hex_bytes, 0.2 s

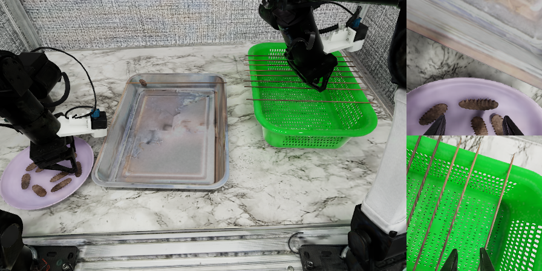R 254 360 473, 51 85 9, 23 -4 -97, 19. L -307 453 339, 11 99 5, 38 1 -93, 55. Camera 500, -2 75 66, 100 2 0

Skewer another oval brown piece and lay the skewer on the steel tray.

82C82184F7B28068B7CB67FE80180B800800800668
